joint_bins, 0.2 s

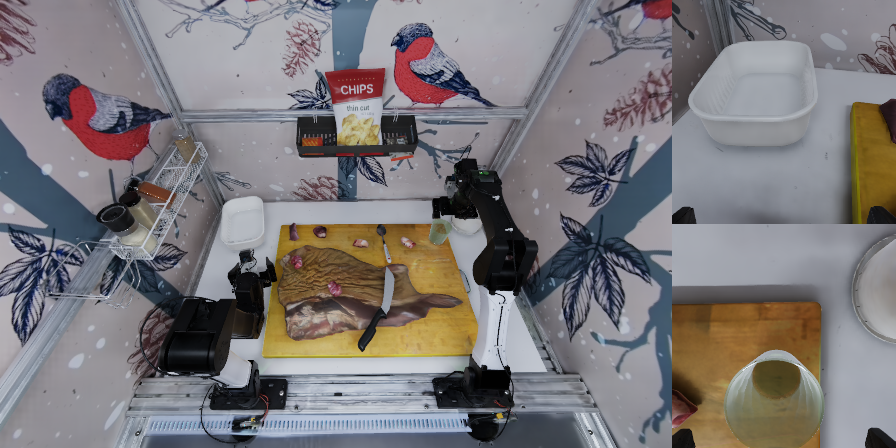R joints -3 131 134 -74 1 -1, 512 -329 158, 32 -2 -95, -3 -100 1, 85. L joints 0 87 12 61 -15 -3, 357 340 106, 94 25 -24, 25 -97 -3, 85. Camera -126 62 876, 65 0 -76, -1 -100 -1

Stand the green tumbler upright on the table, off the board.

128 125 123 129 129 129 255 128 128 128 128 128 128 255
